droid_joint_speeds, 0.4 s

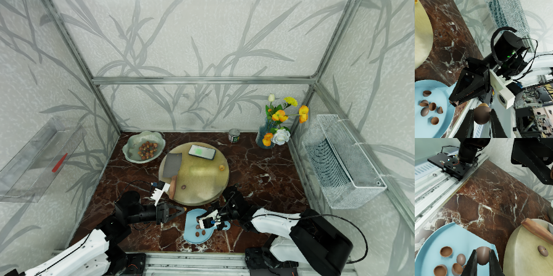R joints 42 73 17 21 -44 -55, 134 -24 106, -3 91 -41, 86 23 45, 15. L joints -37 46 17 13 42 -49, 141 46 197, 13 -97 -21, -47 -25 84, 18. Camera -112 -62 888, 67 -1 -75, -3 -100 -2

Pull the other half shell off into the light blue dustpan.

[0.29, 0.24, 0.19, -0.36, 0.45, -0.07, 1.00, 0.00, 0.00, 0.00, 0.00, 0.00, 0.00, 0.95]
